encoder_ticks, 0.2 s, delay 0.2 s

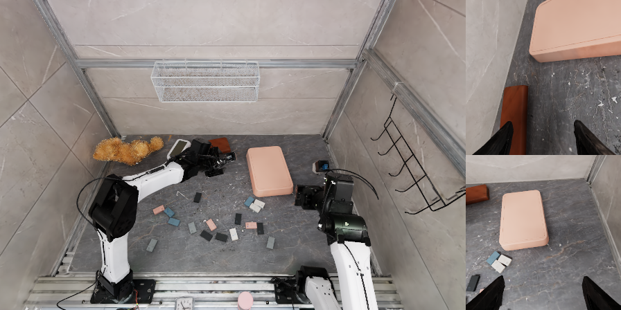R joints -6 44 50 -45 -4 -3, 255 -321 243, 79 -1 -62, -2 -100 -1, 82. L joints -32 113 83 -9 6 52, 460 -14 139, 59 -51 -62, -79 -22 -57, 62. Camera -129 -61 870, 65 0 -76, 0 -100 0
1979,2547,2622,1540,2005,2017,82,1681,3339,2997,1950,2115,2641,62

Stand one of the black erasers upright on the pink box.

1979,2547,2622,1540,2005,2017,82,1679,3355,2991,1910,2093,2632,62
